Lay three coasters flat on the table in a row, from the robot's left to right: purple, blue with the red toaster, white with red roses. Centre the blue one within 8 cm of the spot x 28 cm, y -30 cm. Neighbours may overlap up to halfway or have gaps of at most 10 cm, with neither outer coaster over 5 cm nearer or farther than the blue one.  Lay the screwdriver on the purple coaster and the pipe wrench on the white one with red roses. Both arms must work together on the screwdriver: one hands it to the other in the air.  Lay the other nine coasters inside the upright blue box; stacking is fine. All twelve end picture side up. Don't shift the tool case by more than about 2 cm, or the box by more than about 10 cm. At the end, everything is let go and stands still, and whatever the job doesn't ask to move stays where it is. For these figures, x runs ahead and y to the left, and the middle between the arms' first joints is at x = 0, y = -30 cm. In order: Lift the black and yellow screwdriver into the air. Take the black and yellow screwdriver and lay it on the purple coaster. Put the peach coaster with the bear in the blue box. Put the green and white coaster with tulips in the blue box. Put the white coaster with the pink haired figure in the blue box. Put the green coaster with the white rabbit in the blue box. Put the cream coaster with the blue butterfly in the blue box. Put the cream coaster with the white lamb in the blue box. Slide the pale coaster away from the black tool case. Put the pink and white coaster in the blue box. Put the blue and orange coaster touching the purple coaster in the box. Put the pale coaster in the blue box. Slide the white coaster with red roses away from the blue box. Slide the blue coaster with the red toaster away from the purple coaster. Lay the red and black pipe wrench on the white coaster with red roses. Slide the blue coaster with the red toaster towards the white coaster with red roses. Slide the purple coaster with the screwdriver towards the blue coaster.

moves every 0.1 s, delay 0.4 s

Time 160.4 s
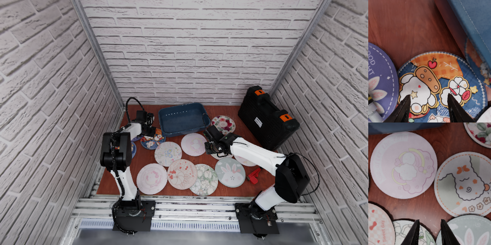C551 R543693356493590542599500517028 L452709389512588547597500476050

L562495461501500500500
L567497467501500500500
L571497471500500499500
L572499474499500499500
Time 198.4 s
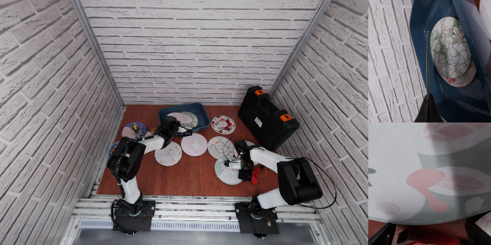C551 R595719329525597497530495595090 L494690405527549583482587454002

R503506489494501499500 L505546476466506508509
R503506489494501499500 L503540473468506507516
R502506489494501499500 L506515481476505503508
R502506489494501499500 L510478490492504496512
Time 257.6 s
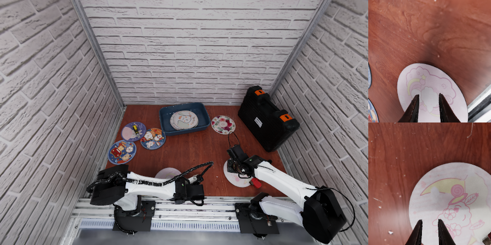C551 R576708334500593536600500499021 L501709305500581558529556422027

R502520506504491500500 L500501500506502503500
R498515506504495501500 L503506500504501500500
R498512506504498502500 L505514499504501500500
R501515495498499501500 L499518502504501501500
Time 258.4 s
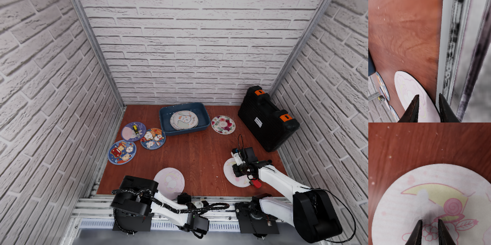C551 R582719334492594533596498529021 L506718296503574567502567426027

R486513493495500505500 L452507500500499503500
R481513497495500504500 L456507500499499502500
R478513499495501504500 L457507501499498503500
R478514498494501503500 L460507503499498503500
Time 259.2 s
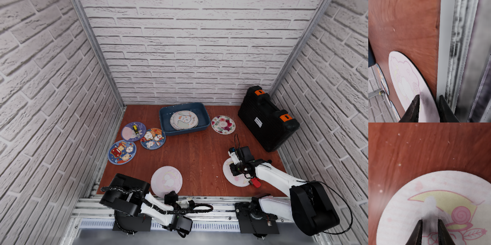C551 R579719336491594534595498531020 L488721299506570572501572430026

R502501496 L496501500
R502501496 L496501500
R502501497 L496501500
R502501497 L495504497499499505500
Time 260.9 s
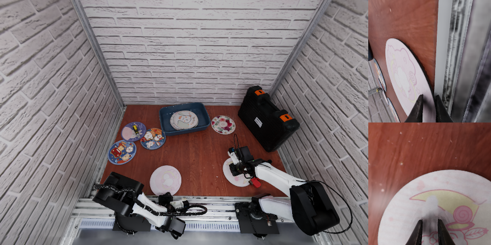C551 R578719336491594533595498532020 L482719298505568573500573432015

L497436524522502504494
L501435531521503502500
L502439538517502501500
L502442544517502502500
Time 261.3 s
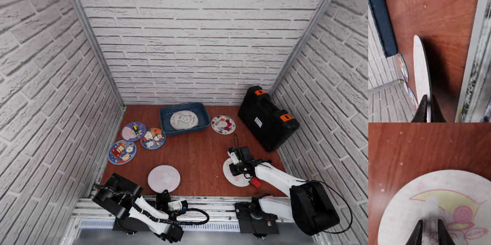C551 R578719336491594533595498532020 L480705301502552585497585448004

L499455537513502505500
L497467528509502506498
L500479515507503507498
L502485508506504506498
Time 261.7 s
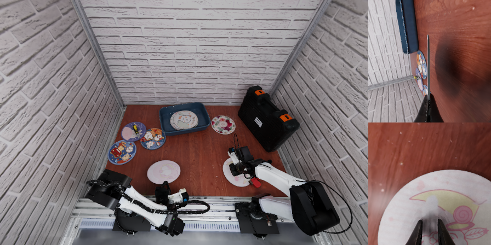C551 R578719336491594533595498532020 L480690310501542591504591458002

L504488504506504505498
L503489504506503503498
L502489504506502502498
L502489504506502502498
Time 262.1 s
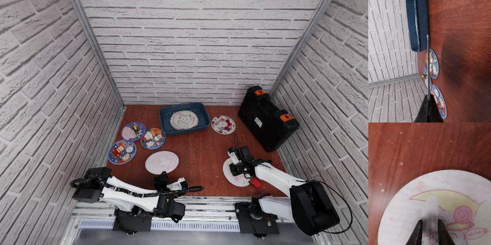C551 R578719336491594533595498532020 L479685316500540592502592460002

L501490503505501501498
L500492502503501501498
L499495501
L499498501
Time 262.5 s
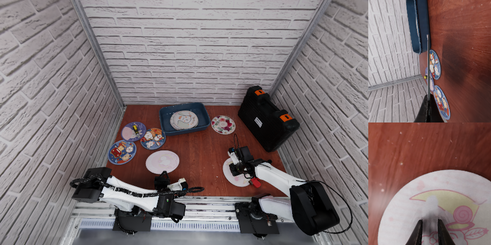C551 R578719336490594533595498532020 L480684317501538593500593462002

hold
hold
hold
hold
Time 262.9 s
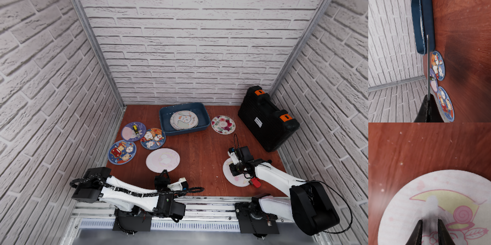C551 R578719336490594533595498532020 L480682317502535594499594465002

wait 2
R502498495498500499500 L509498507500502498498
R503496491495500499500 L519495515501504496498
R503484490495500499500 L521492521501505494498
R503472492496500498500 L521492524502507496498
R502466500500501499500 L519493525503508500498
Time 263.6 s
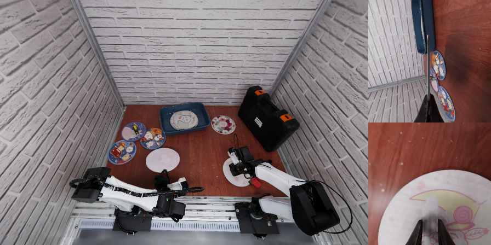C551 R578719336490594533595498532020 L480682318501535594498594465002

R500464509504501500500 L520493526503509501498
R507474508502508500538 L523493526502511500498
R514482504499514500538 L527492525501512498498
R527485500495527501520 L532488531502515496498
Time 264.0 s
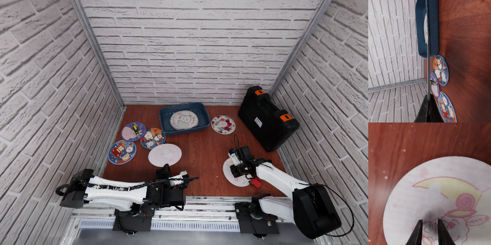C551 R578715332490596527595500532020 L482678326504534594503594466002

R537485498492536502500 L535484538504517495498
R543483499491543502500 L537482548505519495498
R545484499490545502500 L540481555506522495498
R545486497489546502500 L543484564505524495498
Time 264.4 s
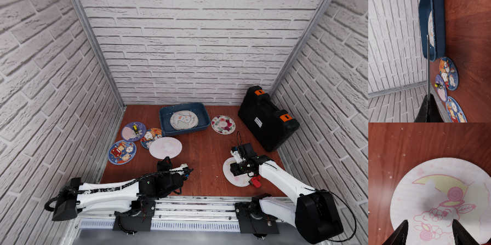C551 R582712331493597524598502522058 L483676335506533594499595467002

R546486496489546502500 L545482572505525494498
R546486496489545502500 L546480577505525493498
R546486497489544501500 L545482578505525493498
R545487499492535500500 L543487577504524494498
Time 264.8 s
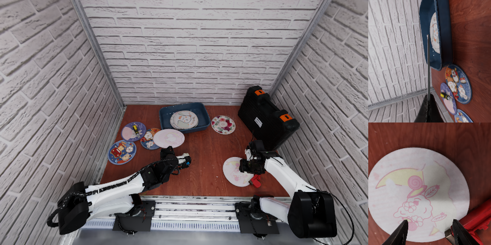C551 R596709330499599514597505475058 L485678353510536593493593465002

R543487500494527499500 L540491577503523495498
R535488501498516498500 L536496574501520495498
R527489502500507497500 L532500571499518496498
R516490503501502497500 L528514556494514499498
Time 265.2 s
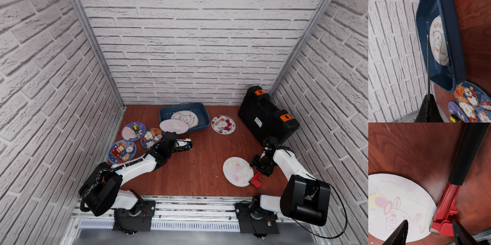C551 R610708329499600502575502434058 L491680379519541589487591461002

R510491504501500497500 L524528543489511501498
R508491505501499497500 L521541524485509503498
R508491505501499497500 L518548514482507504498
R508491505501499497500 L512547500479506505514
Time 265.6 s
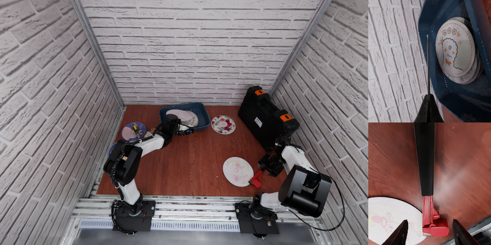C551 R618707328498600499564501423058 L496682404527545585483589458002

R508491505501499496500 L508543491478505504508
R506493504501499497500 L504542483475505505516
R504496501 L503543481474504505509
R503498499 L505529486479504503506
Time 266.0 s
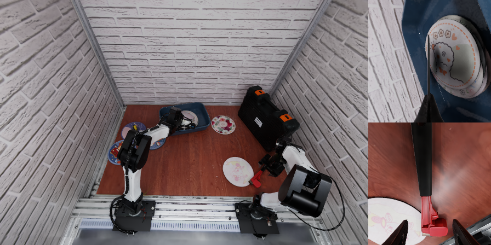C551 R619706328498600500564501423058 L499693412525560576476580445005

R503499499 L507516489484503500500
R502499499 L507494489493503496506
L508477491500503493506
L508472491504503492500
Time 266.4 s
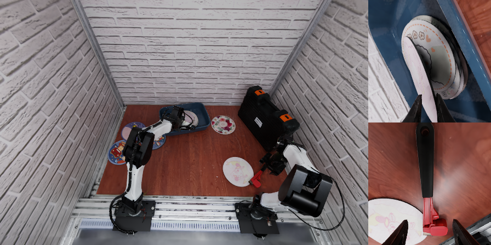C551 R620705329499600501564501424058 L498701409519577561469563429021

L509464491506503491500
L510472494505503491500
L511486497503503492500
L512498497501503493500
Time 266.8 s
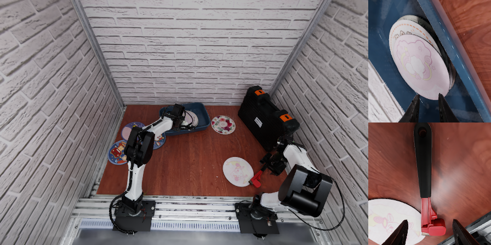C551 R620705329500600500565500424058 L496699406517581556467558426026

L512502497500503493500
L512501498500503493500
L512499499501503493500
L511498500501503494500
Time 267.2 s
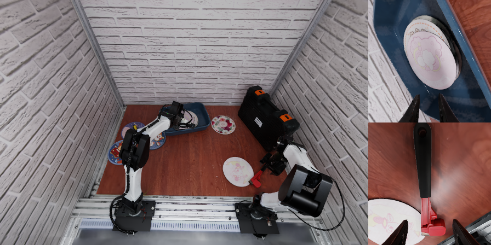C551 R620705329500600500565500424058 L496692405518578560468562429026

L509497501502503495500
L507495501502502497500
L504496501
L501496500
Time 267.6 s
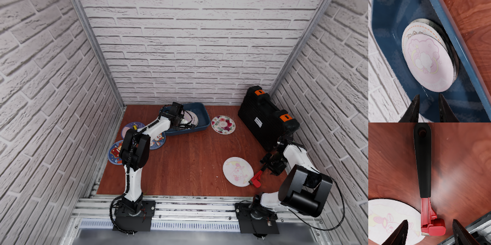C551 R620705329500600500565500424058 L497693404521578559469562428026

L499497500
L499498500
hold
hold
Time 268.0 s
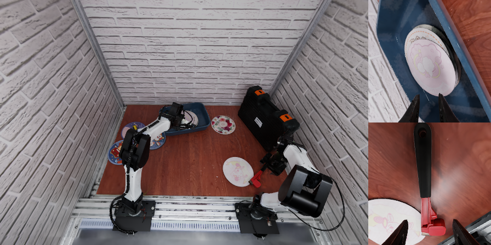C551 R620705329500600500565500424058 L499693405525577559470564429026

hold
hold
hold
hold
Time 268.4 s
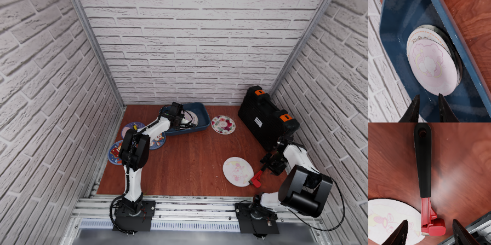C551 R620705329500600500565500424058 L499692405525576560470565430026

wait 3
R497508505502499499491 L493495501499493497524
R494517509505498497491 L486488503498486493524
R492534506504497498494 L473484505498473485512
R490547503502498499500 L461481509498462478500
R493543499500499500500 L451486510498454474500
R494534497498500501500 L450492511497451472500
R496520498 L451498510497450472500
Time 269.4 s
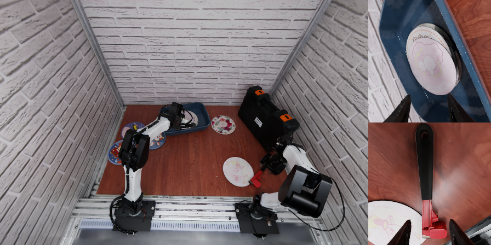C551 R619708329501600502566501425049 L497690405523576561480565426049

R496512497498500501500 L452500509496449471500
R496510496498499501460 L451500507497449471500
R495509495497499501460 L450500506497449471500
R495509495497499501472 L450500504496449472500
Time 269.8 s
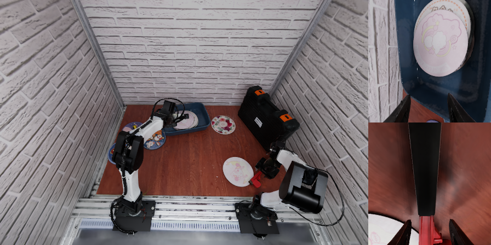C551 R618718328501600502566501425049 L481688407511575566529560426049

R495509494497500501479 L451499504496449472500
R494509493496500501479 L453496506496449472500
R494509492496500502479 L454498509497449472500
R494504491495499502490 L455505513498452473500
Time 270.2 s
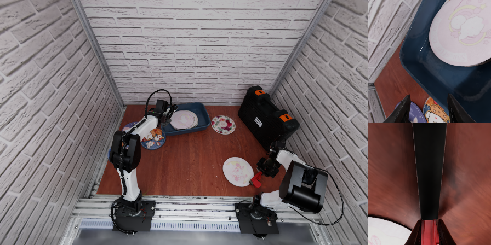C551 R618718329501600502566501425022 L466689409499577564575543450049

R493500489495498503490 L457514515498454474500
R501494491496496502490 L466535517500464479500
R510488494497494501490 L475551519502474485500
R521490496498492501490 L485571513501483491500
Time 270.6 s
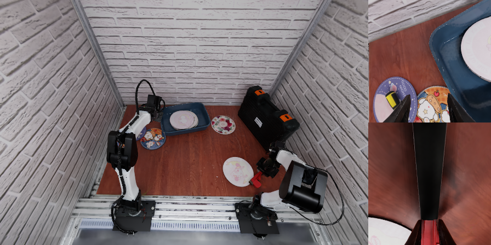C551 R618718329502600502566501425022 L452684412490578561598518493049

R532494501500492499490 L491584509499489494500
R527502505502493499490 L494573504497494497500
R518507506502494499490 L495553503498496499500
R508508505502495499490 L495531505
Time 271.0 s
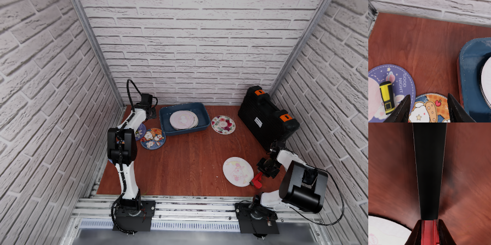C551 R620717327501600500568500427022 L443694416485580558597500524049

R504509501500497500490 L496521506501498500500
R503509500500497501527 L496522504
R502508499499497501527 L496526502
R501508498499497501523 L496527500497499500500
